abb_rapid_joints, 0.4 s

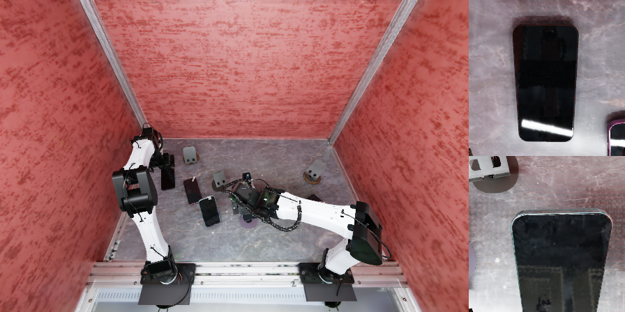R joints 63 94 73 -46 25 45, 241 -3 155, 55 11 -83, 21 -98 1, 95. L joints 13 120 104 -63 0 0, 437 406 111, 19 4 -98, 23 -97 0, 94. Camera -118 59 877, 64 -1 -77, 0 -100 1
T_ROB_R: MoveAbsJ [62.7,93.6,73.5,-46.0,25.3,44.9], vmax, fine, tool0;
T_ROB_R: g_MoveTo 94.7;
T_ROB_L: MoveAbsJ [13.4,119.9,103.9,-62.8,0.3,-0.2], vmax, fine, tool0;
T_ROB_L: g_MoveTo 94.3;

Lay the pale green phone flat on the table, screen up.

T_ROB_R: MoveAbsJ [60.7,96.0,69.9,-39.3,24.0,42.4], vmax, fine, tool0;
T_ROB_R: g_MoveTo 95.4;
T_ROB_L: g_MoveTo 95.4;
